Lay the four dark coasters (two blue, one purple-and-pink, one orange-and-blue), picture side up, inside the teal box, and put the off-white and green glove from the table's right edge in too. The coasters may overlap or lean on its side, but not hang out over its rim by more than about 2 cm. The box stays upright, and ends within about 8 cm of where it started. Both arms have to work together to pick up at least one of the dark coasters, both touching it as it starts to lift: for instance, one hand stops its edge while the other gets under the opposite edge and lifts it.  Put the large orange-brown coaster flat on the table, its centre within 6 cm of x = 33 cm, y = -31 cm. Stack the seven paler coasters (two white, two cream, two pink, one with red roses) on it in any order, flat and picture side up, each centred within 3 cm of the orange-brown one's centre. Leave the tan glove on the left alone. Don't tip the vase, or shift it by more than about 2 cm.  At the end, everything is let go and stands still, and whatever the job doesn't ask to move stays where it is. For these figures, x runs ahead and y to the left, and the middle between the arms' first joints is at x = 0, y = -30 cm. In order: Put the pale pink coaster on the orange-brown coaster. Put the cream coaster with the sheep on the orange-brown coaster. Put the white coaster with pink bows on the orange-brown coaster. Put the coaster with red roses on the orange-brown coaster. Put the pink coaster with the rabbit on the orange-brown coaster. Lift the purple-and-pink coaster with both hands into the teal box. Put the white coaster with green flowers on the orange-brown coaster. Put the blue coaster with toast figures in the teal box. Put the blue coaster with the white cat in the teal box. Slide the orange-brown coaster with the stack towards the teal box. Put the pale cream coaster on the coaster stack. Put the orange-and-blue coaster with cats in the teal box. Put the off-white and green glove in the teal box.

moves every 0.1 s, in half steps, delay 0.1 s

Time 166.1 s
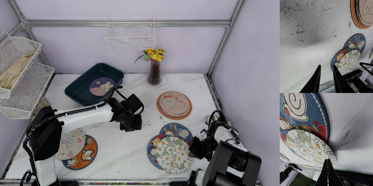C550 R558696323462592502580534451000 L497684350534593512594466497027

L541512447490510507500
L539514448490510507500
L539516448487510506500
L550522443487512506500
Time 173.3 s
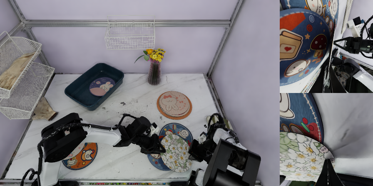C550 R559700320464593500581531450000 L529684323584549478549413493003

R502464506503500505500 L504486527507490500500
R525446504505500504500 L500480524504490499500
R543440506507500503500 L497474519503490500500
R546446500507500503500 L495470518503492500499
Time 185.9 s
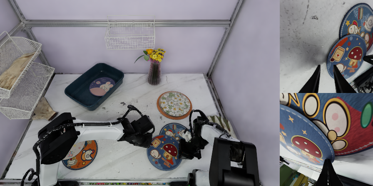C550 R546701321463592489591534477000 L507697338538591516589469468030

R502508506 L489544484495502511500
R502508506 L489544484495502511500
R502508506 L487544485495502511500
R502508506 L489542484495502511500
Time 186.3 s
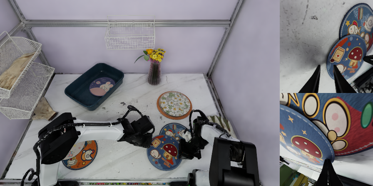C550 R546701321463592489591534477000 L508697338538591516589469468030

R502508506 L489540484495502511500
R502508506 L487536485496502508500
R502508506 L489522488497500507500
R502508506 L493512493
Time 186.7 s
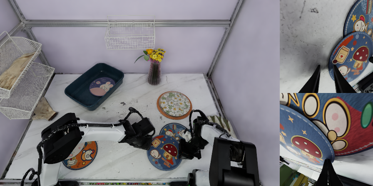C550 R546701321463592489591534477000 L507701336536592515590470467030

R502508506 L490512492
R502508506 L490512492
R502508506 L490512492
R502508506 L490512492
R501508504 L490512492
R502508506 L490512492
R502508506 L490512492
R502508506 L490512492
R502508506 L490512492
R508508501502500496500 L495502496
R513508498500500493500 L499494498496498505500
R513508498500500493500 L507494495
R513508498500500493500 L517494493
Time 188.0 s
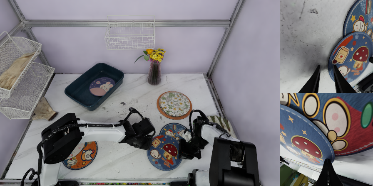C550 R546701321463592489591534477000 L507701336535593515590472467030

R510508498500500493500 L525494490
R510508498501500494500 L531494488
R510508498 L534494489
R510508498 L533492492498500497500
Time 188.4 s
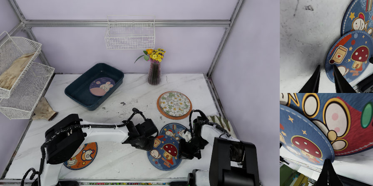C550 R546701321463592489591534477000 L510701335533593515591474467030

R510508498500500493500 L537490494497502492500
R510508498500500493500 L541486496496502488500
R510508498500500493500 L544478496494502477500
R510506498 L551470496492504467500
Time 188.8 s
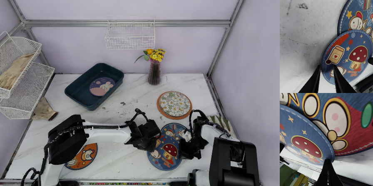C550 R546701321463592489591534477000 L511701334532594515591474468030

R509506499501500494500 L548462496486504456500
R509504499 L547452494483504444500
R507502500500500497500 L549440493481506438500
R506502501 L550430495480506436500
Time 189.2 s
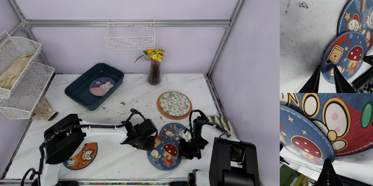C550 R546701321463592489591534477000 L511700334544589511587461471030

R506500501502500499500 L549420493481506435500
R504498502 L550410495481506435500
R504498502 L551398493485508433500
R501496502 L554386497485508430500
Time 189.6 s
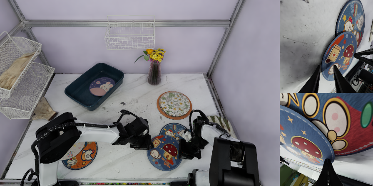C550 R546701321463592489591534477000 L511700333559581503579443477030

R502496503 L557374502489506428500
R502494503 L559360508491504424500
R502494503 L560364512499504432496
R502494503 L556372514501504438500
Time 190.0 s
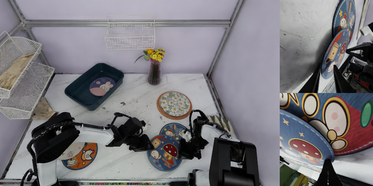C550 R546701321463592489591533477000 L512697331573569496568428486029

R502494503 L552386512503502444500
R502494503 L552396508503504452500
R502494503 L552402508507504458500
R501494504 L548412510509504464485
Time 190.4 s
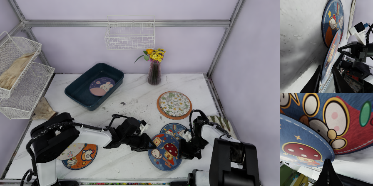C550 R546701321463592489591533477000 L516692330580559494558420488027

R501494504 L539424514510504469485
R501496504 L531438513509504474481
R501496504 L522448511507504478488
R503484500 L516462509504502485493
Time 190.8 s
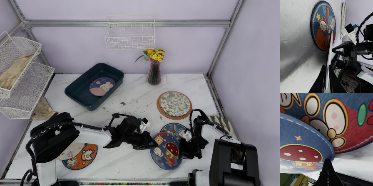C550 R547699321464593488592532477000 L520684330588548493546413484003

R505472497500500503500 L497494507
R525452490 L493488505494498502500
R542440483 L491482504494498502500
R544446476 L488478504492500503499
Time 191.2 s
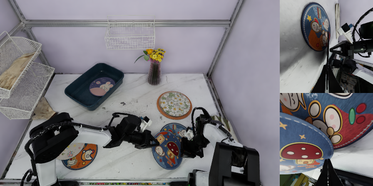C550 R550694322463593492591534474000 L520684330588548493547413485003

R544432465496492501500 L489438508497498495499
R545416459494490502500 L489394515501498487499
R532430465494490502500 L491400516501498487499
R514458468494488502500 L501408519506500484499
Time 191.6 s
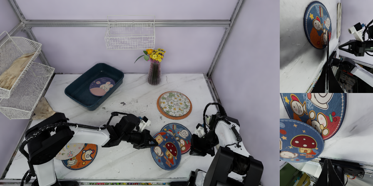C550 R559683321464593495590534473000 L517681330586551493550414489003

R496486466491486504500 L509422516507502483499
R494494475491490504500 L513428515507502483499
R497496482494492502500 L515422519510502479499
R499498488496494501500 L518420519511502478499
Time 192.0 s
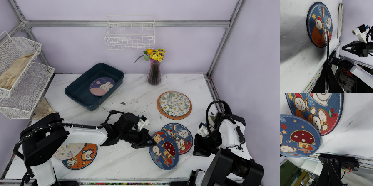C550 R558682318463592491591534476000 L516681330585552492551415490003

R500498490 L518422519511502478499
R501500494 L516438513509502482499
L510464508506502488499
L504490502
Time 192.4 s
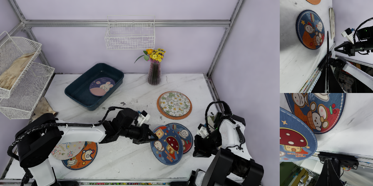C550 R558681317463592488591534478000 L519671332590544494543411486003

hold
L500506500
L498506501
L498506501
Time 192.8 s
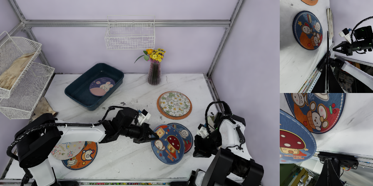C550 R558681317463592488591534478000 L519671332590543494542410486003

L498506501
L500506500
L500506500
L500506500
L500506500
L500506500
R510494522503500493500 L485486517500490503499
R520486542505500487500 L471466535498480504499
R522486546505500487500 L470462538498478504499
R525496553507500483500 L460450547498472504499
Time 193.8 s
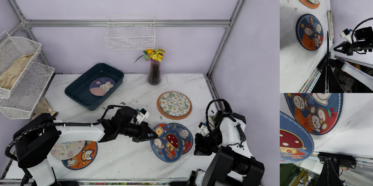C550 R560680321466593490593531479000 L516668336590544499544411488003

R527510557508502480500 L456452552496470505499
R532516568508500477500 L449454563495466506499
R530512560510500479500 L459464553496472505499
R531520562511502478500 L456466552496472505499
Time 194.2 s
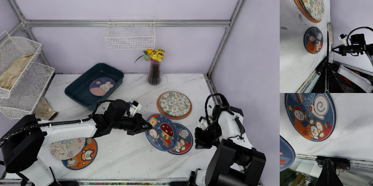C550 R564681328473596491595524480000 L510661344589545511546411494003

R531528562511502478500 L453470555495472506499
R532536568513500476500 L444468566495466506499
R528530558512500479500 L454468554495472503499
R527536557514500478500 L455468551497472502499
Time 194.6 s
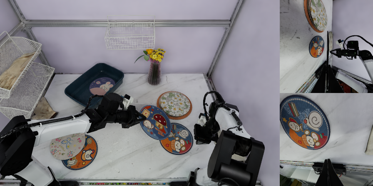C550 R567686335482598493597517481000 L503658354585547522548412501003

R527544552514500475500 L450472554495472503499
R525558551514500475500 L442470567495468503499
R519552538511500480500 L453472555497472502499
R513532530510502486500 L452474553498472504499
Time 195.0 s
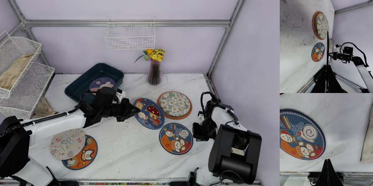C550 R570693340491599496598508482000 L495655363581548533549413508003

R510514525509502489500 L450476554496472505499
R505506518507502493500 L439474567496466505499
R502506510504500495500 L450476554497472502499
R500506507 L451482552497472502499
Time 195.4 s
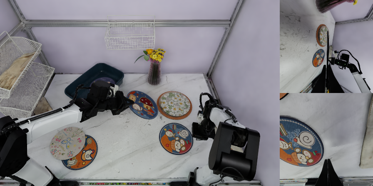C550 R571694342493600499598506482000 L488652372575550543548414515003

R499506506 L447486554495472503499
R500506503 L439484567495466503499
R501504502 L451486556497472502499
L453496555495472503499
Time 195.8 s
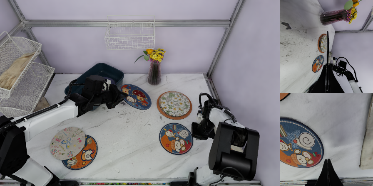C550 R571695343495600500598505482000 L480648381569549553546414520003

L451508559492470506499
L442510570490466507499
L451510559492470506499
L450512557492470506499
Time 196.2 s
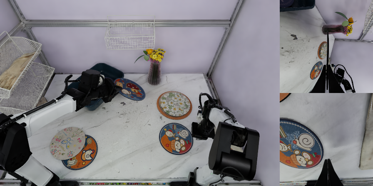C550 R571695343495600500598505482000 L473647391561551561544415527003

L446512559492470506499
L437512571492466506499
L447512557493470505499
L448516555493470505499
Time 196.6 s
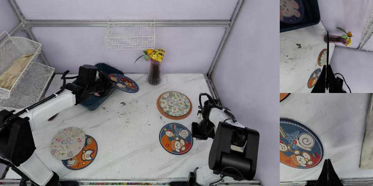C550 R571695343495600500598505482000 L465647400552552568542415533003

L448518558493470505499
L438518572493466505499
L445516558493470505499
L446518555492470503499
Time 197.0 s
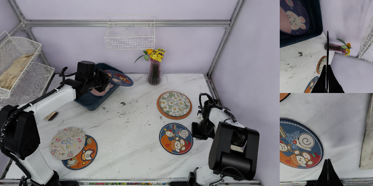C550 R571695343495600500598505482000 L458648410542553573538416539003

L444520556492468503499
L438522568493464505499
L445524553493470505499
L445528553492468506499
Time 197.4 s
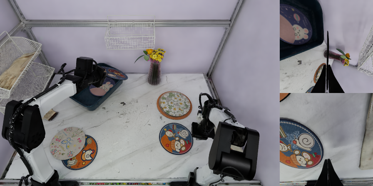C550 R571695343495600500598505482000 L451649419531554578534417544003

L441530556491468504499
L435530567493464505499
L442532550492468503499
L443542547491468504499
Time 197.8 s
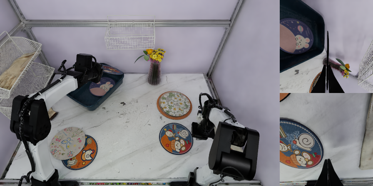C550 R571695343495600500598505482000 L443652429520555581529418549003

L444546549491466504499
L439552560493464505499
L446548545493468505499
L462562522493476505499
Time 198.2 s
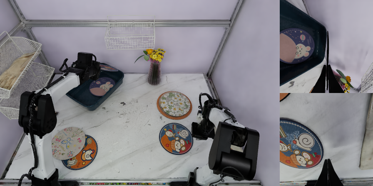C550 R571695343495600500598505482000 L436657437509557582523419554003

L477568506495484503499
L487580502497490502499
L490598500496492501499
L491606501496492501499
